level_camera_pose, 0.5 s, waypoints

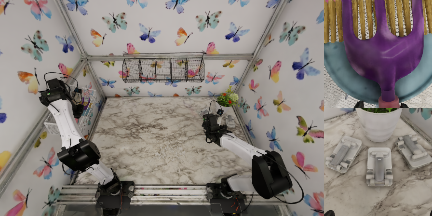R 330 733 490, 45 54 72, 85 -1 -52, 90. L -470 567 447, -30 89 34, 95 32 0, 35. Camera 881, -1 76 65, 100 2 0
R582683372545554572585499448090 L383642362470589534595532500035

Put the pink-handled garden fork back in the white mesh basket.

R583683373544554572585499448090 L387629356468585542594535500035
